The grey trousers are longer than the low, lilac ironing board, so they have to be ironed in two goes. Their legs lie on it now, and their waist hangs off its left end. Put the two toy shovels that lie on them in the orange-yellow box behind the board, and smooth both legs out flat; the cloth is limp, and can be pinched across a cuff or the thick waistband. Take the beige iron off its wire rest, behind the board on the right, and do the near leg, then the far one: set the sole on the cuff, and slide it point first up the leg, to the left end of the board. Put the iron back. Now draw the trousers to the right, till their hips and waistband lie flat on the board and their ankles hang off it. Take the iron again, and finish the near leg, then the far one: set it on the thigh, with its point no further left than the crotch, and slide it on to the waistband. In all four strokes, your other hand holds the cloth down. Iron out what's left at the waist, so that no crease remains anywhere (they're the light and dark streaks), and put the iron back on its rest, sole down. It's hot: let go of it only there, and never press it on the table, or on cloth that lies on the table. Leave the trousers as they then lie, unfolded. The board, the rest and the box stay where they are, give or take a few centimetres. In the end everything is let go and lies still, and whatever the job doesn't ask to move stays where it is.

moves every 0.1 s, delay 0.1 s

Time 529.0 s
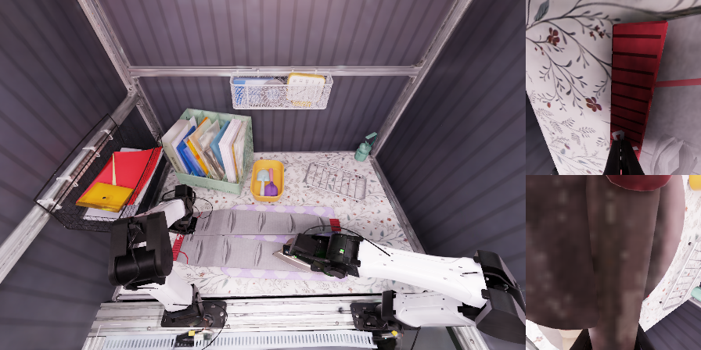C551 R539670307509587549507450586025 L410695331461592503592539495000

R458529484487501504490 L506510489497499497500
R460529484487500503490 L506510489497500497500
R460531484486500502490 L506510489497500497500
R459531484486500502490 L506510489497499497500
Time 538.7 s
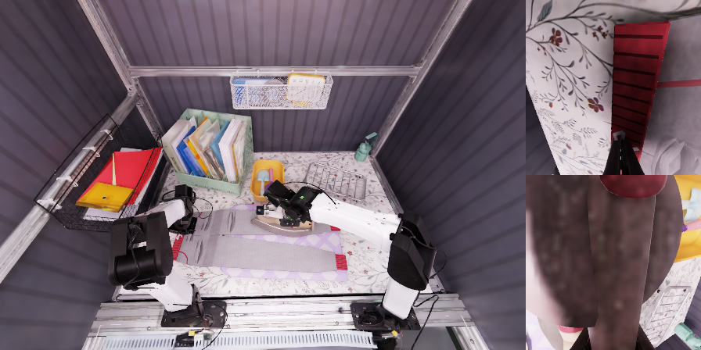C551 R516671342501589545504455589024 L409695331460592503592540496000

R472536478487500491490 L507509489497499497500
R471535479487500491490 L507509489497500497500
R471535479488500491490 L507509489497500497500
R472537479488499490490 L507509489497499497500
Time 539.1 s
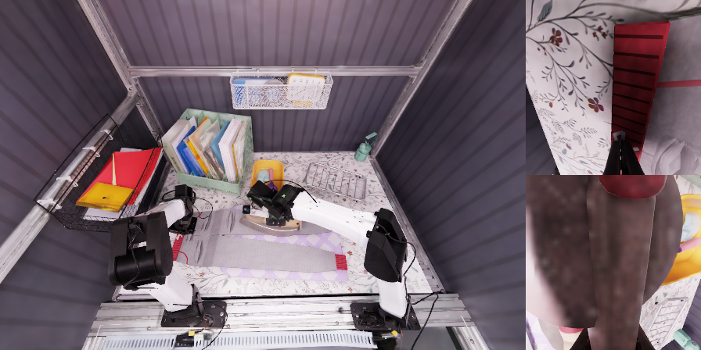C551 R505671342501589545504455589024 L409695331460592503592540496000

R472537479488499490490 L507509489497499497500
R473539479488500490490 L507510489497500497500
R475540478489500490490 L507509489497500497500
R487542477488500489490 L507509489497500497500
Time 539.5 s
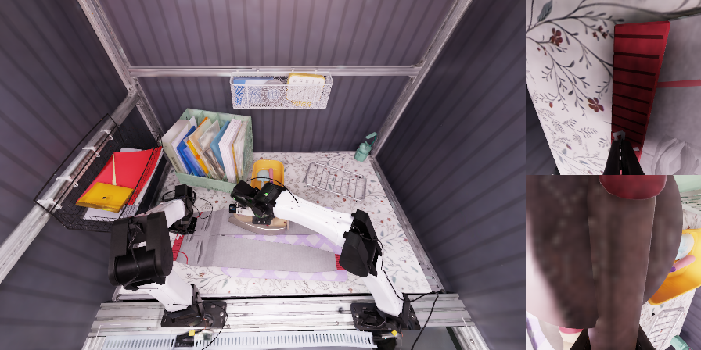C551 R493671344501589545504455589024 L409695331460592503592540496000

R500524483493500490490 L507509489497499497500
R510507491499501490490 L507509489497499497500
R512507491498501490490 L507509489497500497500
R511510490498501490490 L507509489497500497500
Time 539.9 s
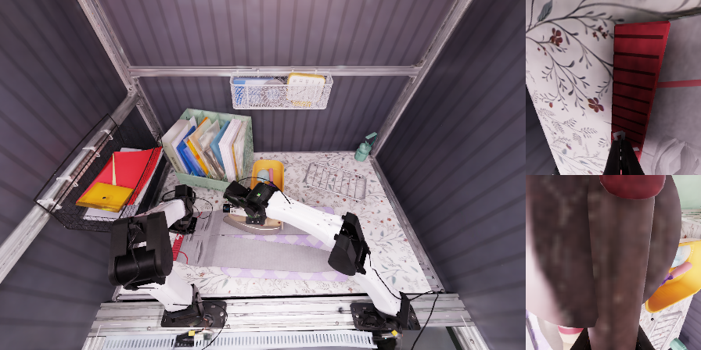C551 R490671344501589545504455589024 L409695331460592503592540496000

R511512491498501490490 L507509488497500497500
R511513491498500490490 L507509489497499497500
R500500500500500500490 L507509488497500497500
L507509489497500497500
L507509489497500497500
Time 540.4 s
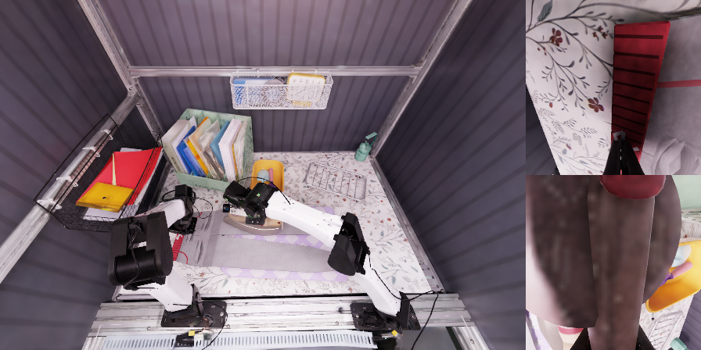C551 R490671344500589546505454589024 L409695331460592503592540496000

L507509489497499497500
R502501499 L507509489497500497500
R502501499 L507509489497500497500
R502501499 L507509489497500497500
R502501499 L507509489497500497500
R502501499 L507509489497499497500
R502501499 L507509489497499497500
R502501499 L507509489497500497500
R502501499 L507509489497500497500
R503494499 L507509489497499497500
R505488499501500499490 L507509489497500497500
R509476499 L507509489497499497500
R514465499 L507509489497500497500
R531457503501503498490 L507509489497500497500
R547452508502505499490 L507509489497499497500
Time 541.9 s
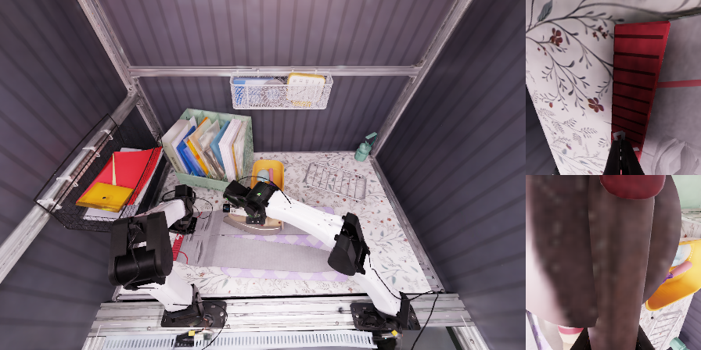C551 R491668343501590545504455589024 L409695331460592503592540496000

R565457514503509498490 L507509489497499497500
R579463518503511497490 L507509489497500497500
R581472522504512497490 L507509489497500497500
R576480523505512497490 L507509489497500497500
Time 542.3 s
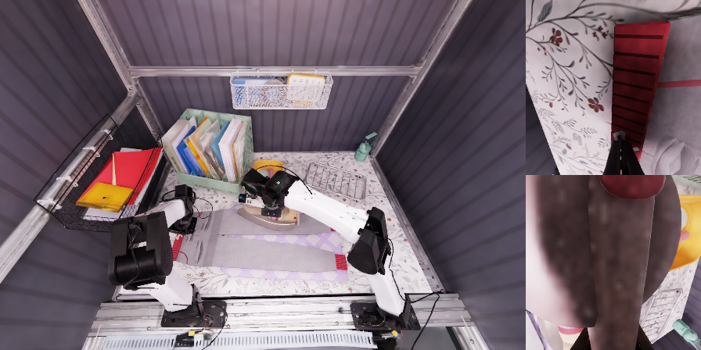C551 R512661348508590542515457589024 L409695331460592503592540496000

R570485523506511497490 L507509489497499497500
R568486524506511497490 L507509489497499497500
R566484527507510497490 L507509489497500497500
R566483530507510497490 L507509488497500497500
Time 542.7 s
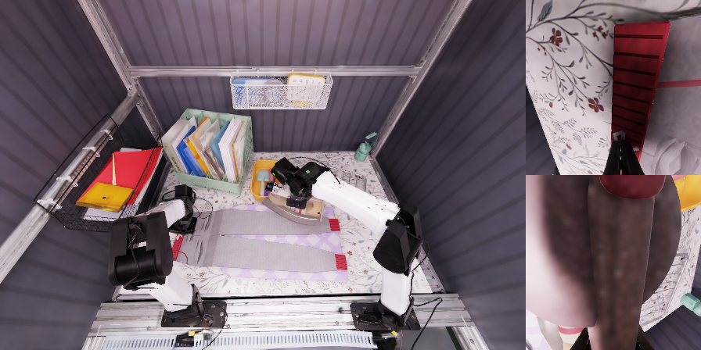C551 R535662355516590541527457586024 L409695331460592503592540496000

R565483534507507497490 L507509488497499497500
R565485537506505497490 L507509488497500497500
R562488540505501497490 L507509489497500497500
R557490541505497498490 L507509489497500497500
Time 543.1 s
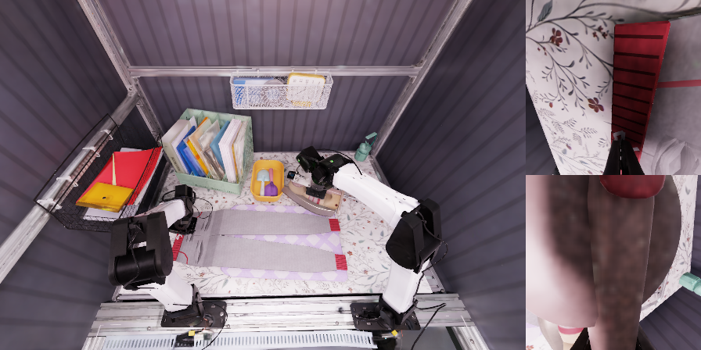C551 R556661366522589541536454581024 L409695331460592503592540496000

R552492543504495499490 L507509489497500497500
R548495546503494500490 L507509489497500497500
R545499549502494500490 L507509488497500497500
R543502555502493499490 L507509489497500497500
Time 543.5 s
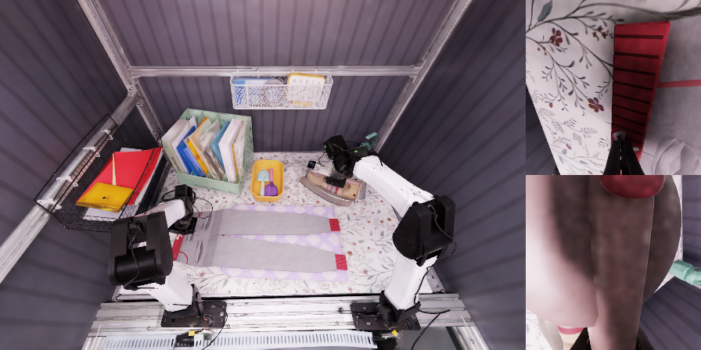C551 R576660378522588541538453580024 L409695331460592503592540496000

R540504554502493499490 L507509489497500497500
R537504549502493499490 L507509488497499497500
R527501539502494500490 L507509489497499497500
R519498530502494500490 L507509489497500497500
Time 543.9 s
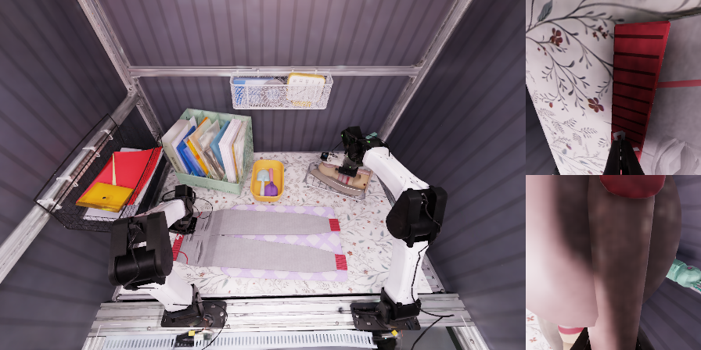C551 R591664392522588542537453580024 L409695331460592503592540496000

R508496518501495500490 L507509489497500497500
R498496510501495500490 L507509488497500497500
R493496506500495501490 L507509488497499497500
R493496505501496501490 L507509489497499497500
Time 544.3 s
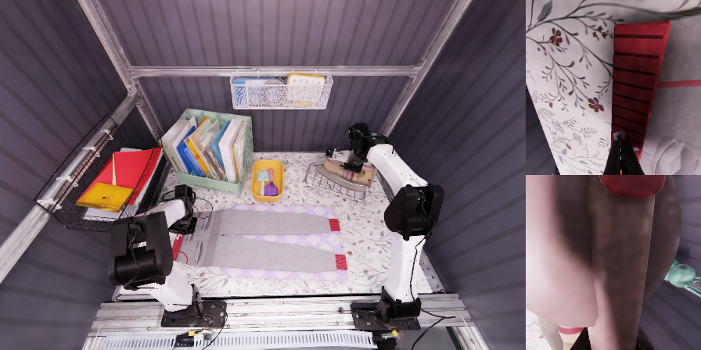C551 R595664395522588542536453581024 L409695331460592503592540496000

R494496506501496500490 L507509489497500497500
R495495507502497500490 L507509489497500497500
R495495507502497500490 L507509489497500497500
R496497506 L507509489497500497500
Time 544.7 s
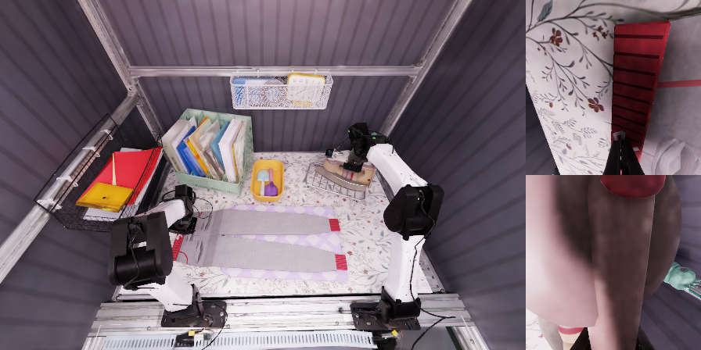C551 R594663396521588543534453581024 L409695331460592503592540496000

R498499503 L507509489497500497500
R499500502 L507509489497499497500
L507509489497499497500
L507509488497500497500
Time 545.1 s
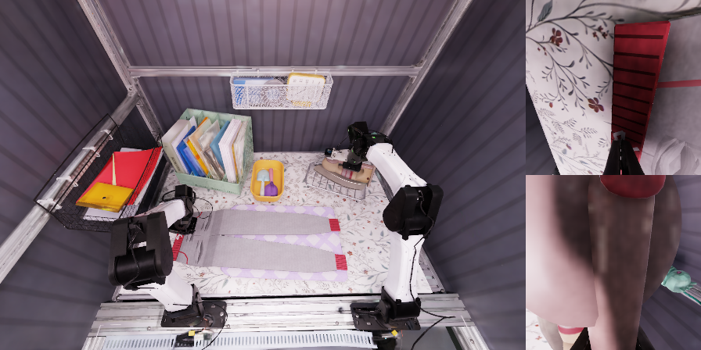C551 R593663396520588543533453582024 L409695331460592503592540496000

L507509489497500497500
R501498501 L507509489497499497500
R501498501 L507509488497499497500
R499508502 L507509489497499497500
R498518503502501501490 L507509489497500497500
R498526502 L507509489497500497500
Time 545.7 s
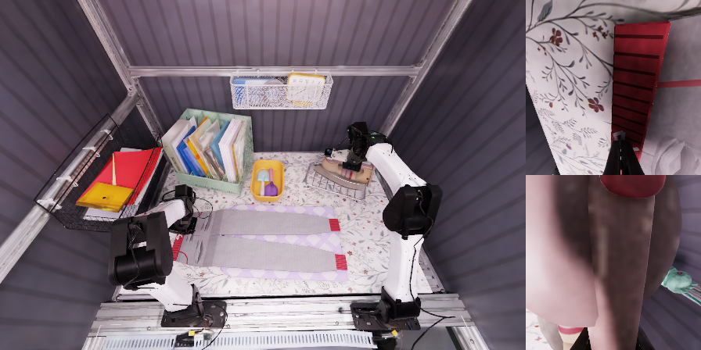C551 R593664397520587544533452581024 L409695331460592503592540496000

R498530500 L507509489497500497500
R498526498 L507509489497499497500
R498520500 L507509489497499497500
R499518505 L507509489497499497500
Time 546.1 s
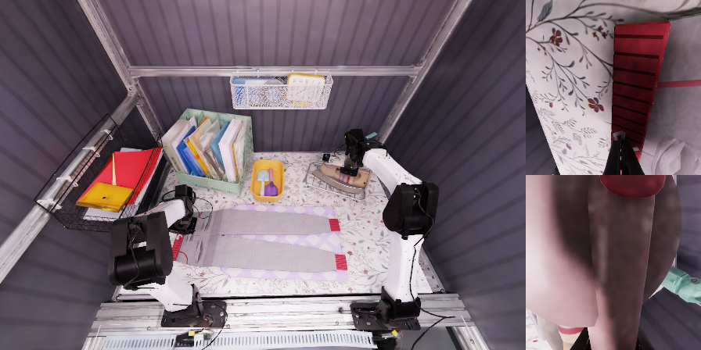C551 R593673397520588543533453582024 L409695331460592503592540496000

R501517507 L507509489497500497500
R501513505 L507509488497500497500
R501512502 L507509489497500497500
R502511499 L507509489497500497500
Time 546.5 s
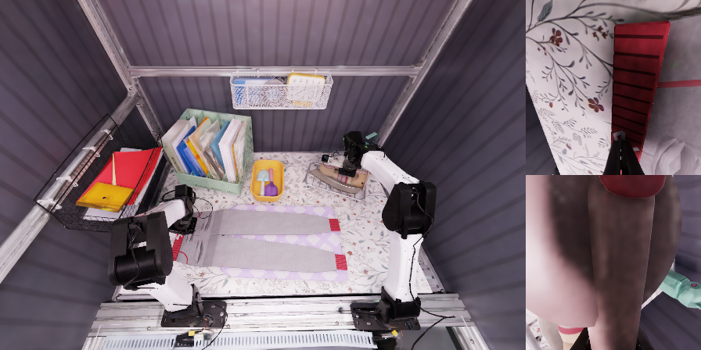C551 R592674399519587546533450580024 L409695331460592503592540496000

R502511497 L507509489497499497500
R502511497 L507509488497499497500
R502511497 L507509489497500497500
R502510497 L507509489497500497500
R502510497 L507509488497499497500
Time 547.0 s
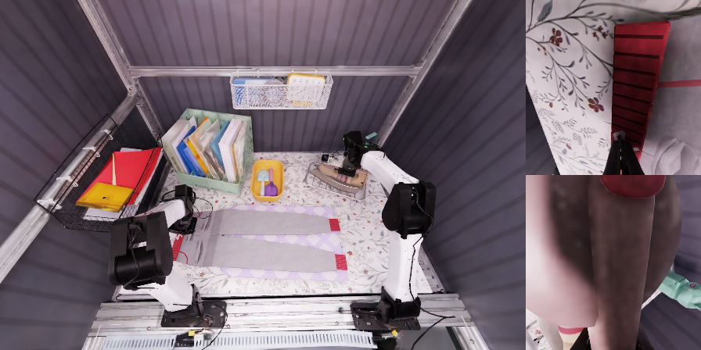C551 R592674400519587546533450580024 L409695331460592503592540496000

R502510496 L507509489497499497500
R501510496 L507509488497500497500
R498516491493500501490 L507497489497500497500
R495521486488500503490 L507484489497499497500
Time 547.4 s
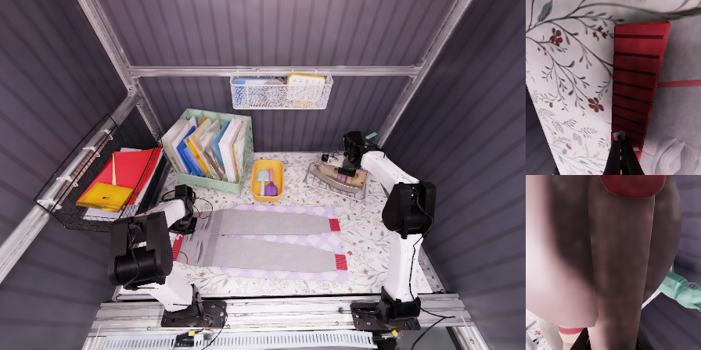C551 R592674400519587546533450580024 L409695331460592503592540496000

R493526481486499504529 L520472488497500497500
R491531476483499504529 L533460490498499497500
R490530475484498504524 L540458495
R491529475483498503500 L541464495502498499500
